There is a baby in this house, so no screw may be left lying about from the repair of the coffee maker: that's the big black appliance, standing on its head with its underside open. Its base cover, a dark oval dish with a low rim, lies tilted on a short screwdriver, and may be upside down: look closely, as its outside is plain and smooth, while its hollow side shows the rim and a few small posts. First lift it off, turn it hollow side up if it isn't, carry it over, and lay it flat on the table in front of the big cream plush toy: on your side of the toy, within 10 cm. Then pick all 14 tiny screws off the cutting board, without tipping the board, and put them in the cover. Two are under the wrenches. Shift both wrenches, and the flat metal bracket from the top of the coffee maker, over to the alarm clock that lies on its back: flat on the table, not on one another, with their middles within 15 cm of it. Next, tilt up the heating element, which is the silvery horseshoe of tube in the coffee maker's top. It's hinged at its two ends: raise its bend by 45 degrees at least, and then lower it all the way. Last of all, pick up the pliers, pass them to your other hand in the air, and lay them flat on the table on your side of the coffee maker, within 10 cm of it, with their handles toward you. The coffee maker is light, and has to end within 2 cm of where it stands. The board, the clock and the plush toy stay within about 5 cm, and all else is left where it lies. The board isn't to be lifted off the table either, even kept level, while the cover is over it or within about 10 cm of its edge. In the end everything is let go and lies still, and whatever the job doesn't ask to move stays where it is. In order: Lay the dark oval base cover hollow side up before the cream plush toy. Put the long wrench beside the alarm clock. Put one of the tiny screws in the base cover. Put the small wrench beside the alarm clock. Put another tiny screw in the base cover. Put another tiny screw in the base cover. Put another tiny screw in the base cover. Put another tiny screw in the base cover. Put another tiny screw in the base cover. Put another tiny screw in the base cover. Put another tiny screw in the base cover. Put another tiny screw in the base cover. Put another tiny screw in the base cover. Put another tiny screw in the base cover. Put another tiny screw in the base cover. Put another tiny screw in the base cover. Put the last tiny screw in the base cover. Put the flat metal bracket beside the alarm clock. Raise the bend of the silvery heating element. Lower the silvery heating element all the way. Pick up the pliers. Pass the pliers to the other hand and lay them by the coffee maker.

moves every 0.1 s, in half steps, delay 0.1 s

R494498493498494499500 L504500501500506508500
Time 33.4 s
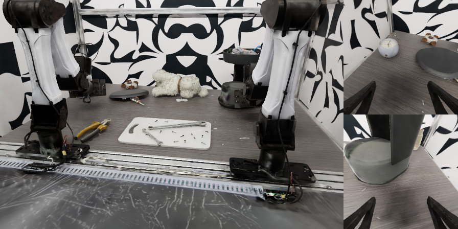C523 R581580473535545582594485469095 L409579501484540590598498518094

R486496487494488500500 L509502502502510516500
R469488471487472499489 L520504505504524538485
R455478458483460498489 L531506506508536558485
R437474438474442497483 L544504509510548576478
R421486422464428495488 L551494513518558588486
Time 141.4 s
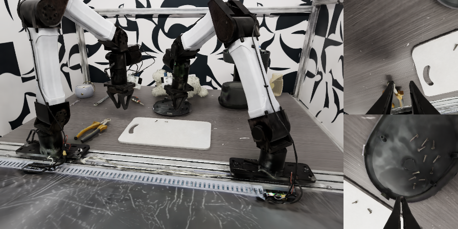C523 R503590478491598518584498553003 L451584462501600501585499448027

R492510523506504507497
R494500516505504505497
R497498511503502503497
R498494509
R500492508
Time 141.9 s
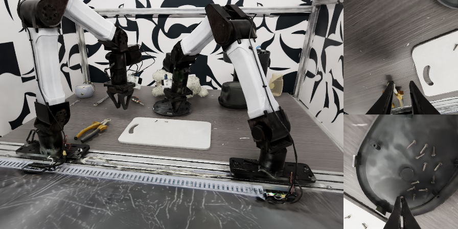C523 R502594481489597521586498552003 L451584462501600501585499448027

R500490506
R500488506
R500488506
R500488506
R500488506
R500488506
R500490506
R499490504
R497490505
R497490503
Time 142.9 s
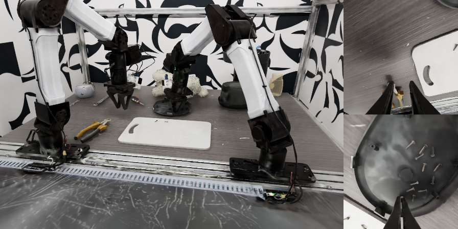C523 R503594481489597521586499551003 L451584462501600501585499448027

R499492502
hold
hold
hold
hold
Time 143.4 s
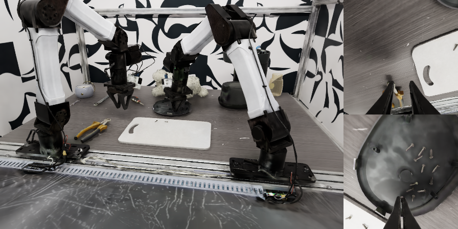C523 R502594482489597521586499551003 L451584462501600501585499448027

hold
R500496500502500501514
R500494500502500499513
R502478499502500499510
R503462497
R517422493505504503500
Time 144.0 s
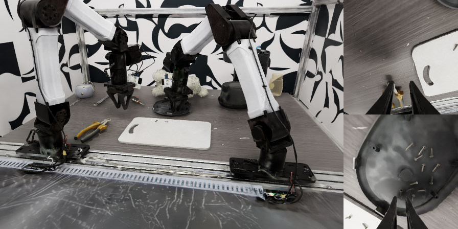C523 R502593481489597520586499551015 L451584462501600501585499448027

R529386492509508504500
R564356491522518506500
R594348487531528508500
R617360480535536507500 L515502500
R628376482535540505500 L531502498
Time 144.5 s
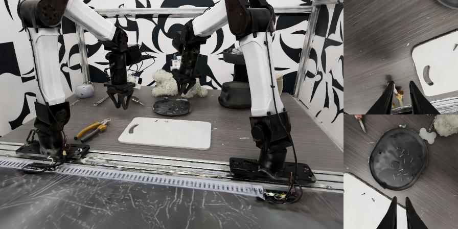C523 R512571479487594531590499543015 L451584462501600501585499448027

R625388486536542505506 L567504496
R623392489538542504506 L604506492498500499500
R622390489538542504505 L629508487498500501500
R622384491540542503500 L639510485
R623386503540540503500 L616522485496494501500
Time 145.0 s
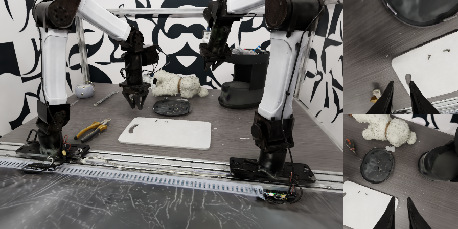C523 R537547475493584554599497517022 L468584461502600502582499443027

R625392511536540505500 L590536488496492501500
R618412551532534502500 L543542490497490503500
R607418589528528503500 L522540498499492502500
R580442632523516500500 L511526503500494500500
R557472656515504500500 L507518504
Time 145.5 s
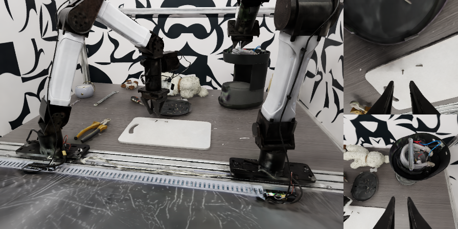C523 R562527482507571570599499490022 L482589458502600500583498444027

R533500651508496498500 L504516501
R522508635508494498500 L502516499
R513502592509494495500 L500516500
R505494563511494495500 L499516498
R502488537509494495500 L499514498
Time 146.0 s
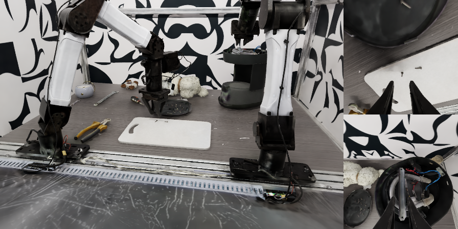C523 R569529505508571570599501487022 L483589459503600501583498445027

R502486529510496497500 L499508498
R502490522509496495500 L499504498
R501496520507498496500
R501496518507498496500
R501496518507498496500
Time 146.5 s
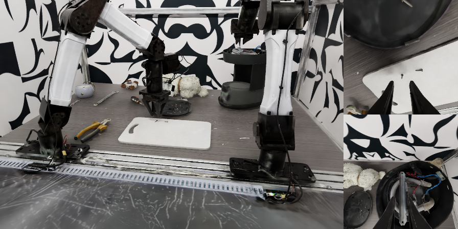C523 R569528507508570571599501489022 L483590459502600500584498446027

R500498516505498496500
R501502512
R502502508
hold
hold
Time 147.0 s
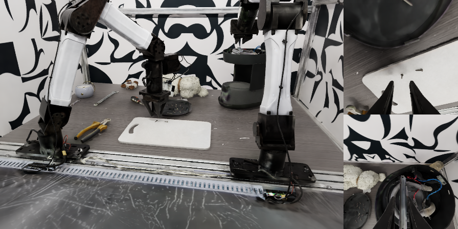C523 R570528510508568573599500490022 L483591459502600500584498445027

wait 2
L500512500500504500500
L501522498501506502500
L502530499500510500500
L504530501502510499500
L505524505501510498500
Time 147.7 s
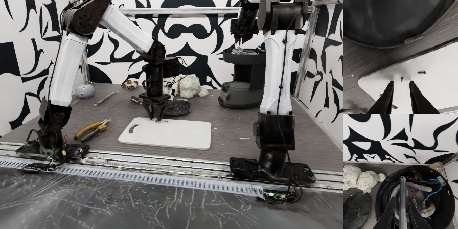C523 R570528510508568573599499490022 L483594458501600499583499444027

L508518506503506497500
L508512506503506497500
L505512505
L505512505
L505512505
L505512505
L505512505
L505512505501504498473
L505512505501504498473
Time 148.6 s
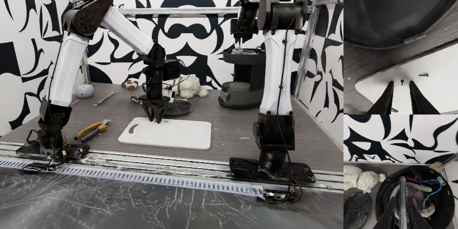C523 R570528510508568573599499490022 L482596458500600499582499443020

L503512503502504499489
L501510502
L500510500
L500512500
L501498502
L501484504
L504456522502508499498
L509426539505512496498
L517424585514528492498
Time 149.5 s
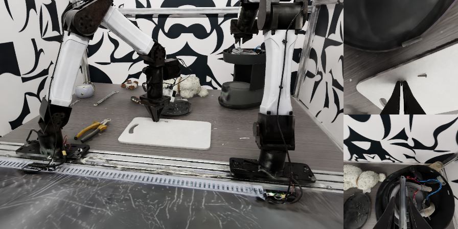C523 R570528510508568573599499490022 L483595458501600500581499442003

L514440620524544489498
L510466649528556490498
L511484661533564491498
L518494649533562491498
L525496636532556489498
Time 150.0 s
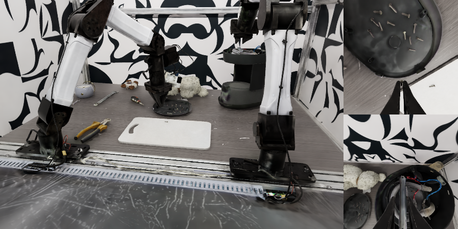C523 R570528510508568573599499490022 L487588478509599509566501425003

L522504596525540491498
L520514565519524493498
L514512538513514494498
L512508528509508493498
L506502521507504494498
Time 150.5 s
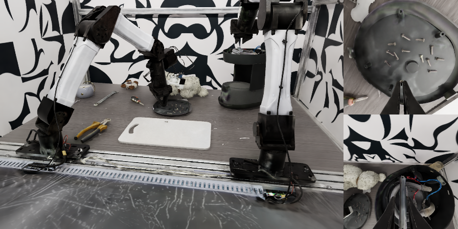C523 R570528510508568573599499490022 L489593494515597517547508412003

L502502516505502496498
L500498515
L500494515
L500492515
L499492513
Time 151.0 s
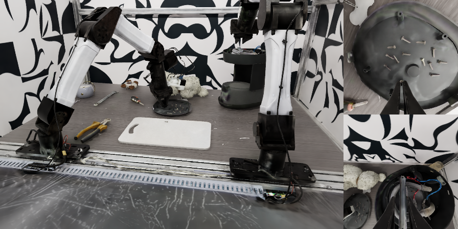C523 R570528510508568573599499490022 L490595494515597518546509412003

L499492513
L499492513
L499494511
L500494508
L502494506
L503494503
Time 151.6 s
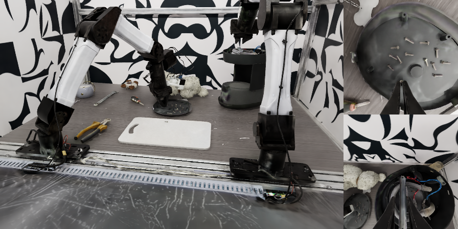C523 R570528510508568573599499490022 L490595496516597519546510412003

L503494503
L503494503
L503494503
L502494501
L502496501
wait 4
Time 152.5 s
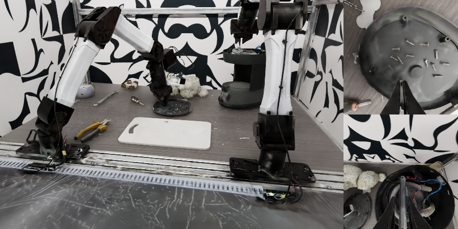C523 R570528510508568573599499490022 L490594496516597520546510412003

hold
L499496498499500498514
L499494498499500498514
L500480492500500500515
L500466484
L502450448498522507508
L505434414497544511506
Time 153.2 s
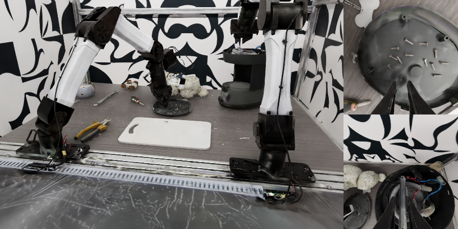C523 R570528510508568573599499490022 L490594495516597518545509411021

L510438377495576518500
L513460349490598525500
L504488335486610533500
L494504334485614537500
L485516353487602535500
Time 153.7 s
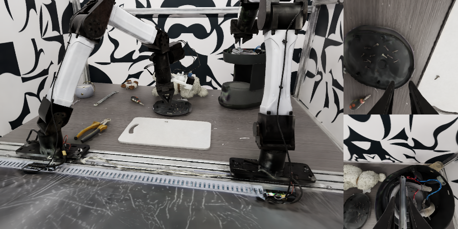C523 R570528510508568573599499490022 L495585475513599510498510401025

L482518372488592530500
L479520417493562521500
L478524450495538514500
L477516475498518509500
L484506486500510506500
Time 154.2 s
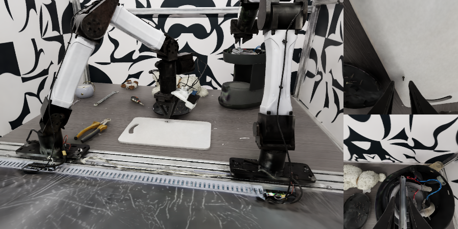C523 R570528510508568573599499490022 L496590457503600501455502411025

L487500491501506504500
L487498491
L487498491
L487498489
L487498491
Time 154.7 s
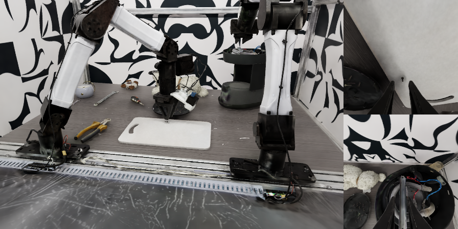C523 R570528510508568573599499490022 L495591457502600501452501413025

L490496494
L495492497
L497494497
L497498497
L497500497
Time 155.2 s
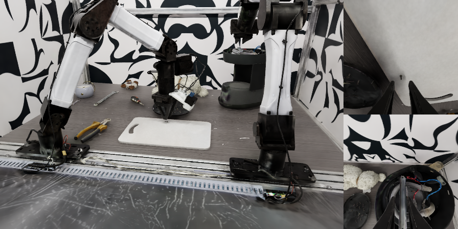C523 R570528510508568573599499490022 L494591457501600501451502413025

L497502497
hold
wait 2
L498512501498496501500
L499524504498492501500
L498532507498488501500
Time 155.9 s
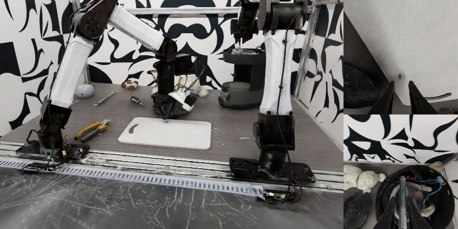C523 R570528510508568573599499490022 L493591456500600501451501413025

L503538510499486498500
L505540509499488498500
L507542509499492498500
L507536509500494500500
L506532507498494501500
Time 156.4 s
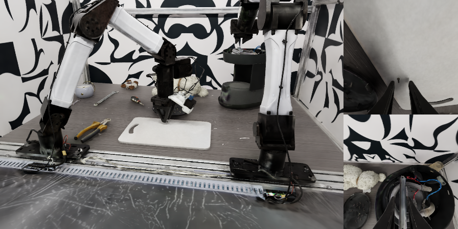C523 R570528510508568573599499490022 L493593456500600501454501411025

L504528507498494501500
L504524505
L502524506
L502524506
L501522504498496501475
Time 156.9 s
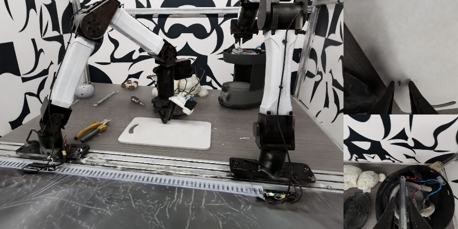C523 R570528510508568573599499490022 L493595456501600501454501411025

L499514504498496501475
L500512506500498500490
L500510506
L500510506
L500510506
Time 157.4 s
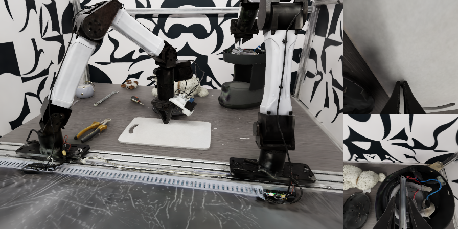C523 R570528510508568573599499490022 L493596456500600499455499410004

L500496508
L499480511
L497450534505494496497
L495420557509490493497
L491420602518478483497
L486434630524470475497
L480456640527468472497
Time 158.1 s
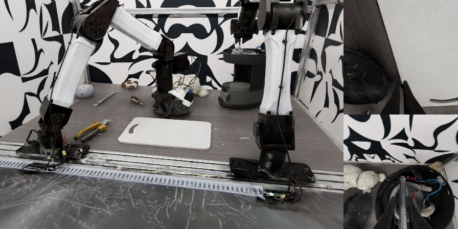C523 R570528510508568573599499490022 L492591467505600503464505407004

L492462643531468469497
L506482604524482475497
L517504568518492483497
L521516532512500491497
L520518511507504494497
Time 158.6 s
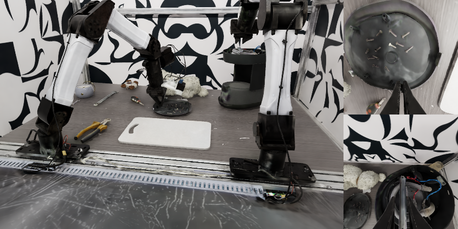C523 R570528510508568573599499490022 L487592489514598517484519403004

L515506502505504495497
L515494502505504495497
L515488500505504496497
L514486498503504497497
L512488497
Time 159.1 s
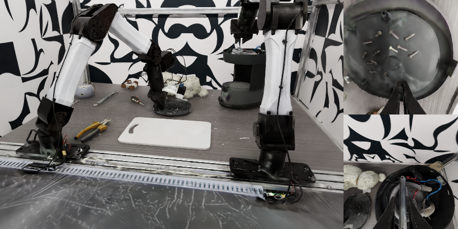C523 R570528510508568573599499490022 L488595490516597518484521403004

L509488495
L509486495
L510486497
L510486497
L508486498
L506486498
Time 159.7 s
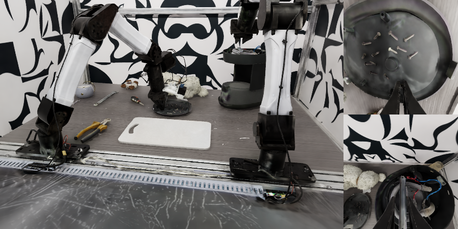C523 R570528510508568573599499490022 L488596490516597518484521404004

L504486501
L502486501
L502486501
L502486501
L502488501
L502490501
L501494502
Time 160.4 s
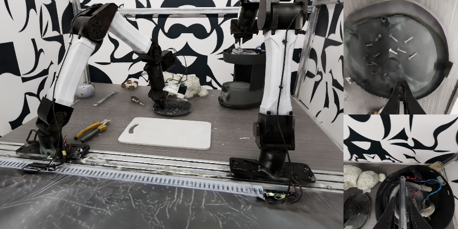C523 R570528510508568573599499490022 L489594490516597519483521404004

hold
hold
hold
R500514494510500499500 L501498502500500500514
R503526489520502499500 L501500502500500500514
R504534484524502498500 L500500500500500500511
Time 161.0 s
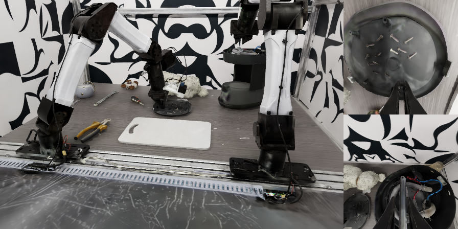C523 R570531509508568573599499490022 L489594490516597519483522404011

R504510493532502497500 L500500500
R500506500524500498500 L497484497
R499512502515500500500 L496470495
R499514502 L484436480494502485507
R498514499 L472408464490504472507
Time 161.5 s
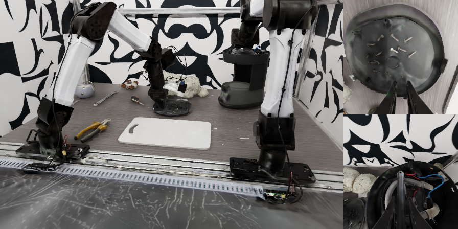C523 R571534508510557581599499489022 L489591489517597518483521404017

R496514495 L448406431476508444507
R496514495 L424422411465512427500
R498514492 L418446396455516413500
R498514492 L435450393455522403500
R496514493496500499477 L457448398458524400500
